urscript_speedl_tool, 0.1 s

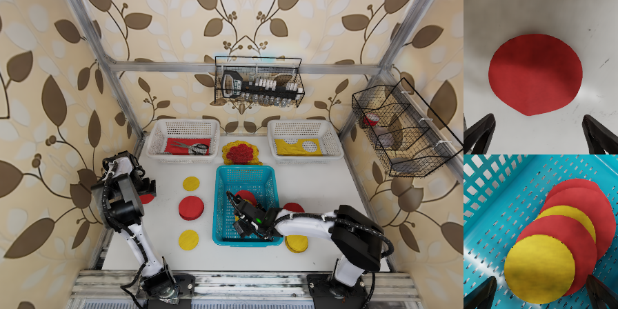R 66 864 337, -22 86 46, 79 -12 60, 93. L -392 864 438, 2 100 -5, 97 -1 25, 92. Camera 900, 0 79 62, 100 0 0

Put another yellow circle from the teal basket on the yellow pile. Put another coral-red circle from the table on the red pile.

speedl(in_tool([0.000, -0.002, 0.013, 0.00, 0.00, 0.00]), a=5) # right
rq_move(0) # right
speedl(in_tool([-0.001, -0.009, 0.015, 0.01, -0.01, 0.13]), a=5) # left
rq_move(0) # left
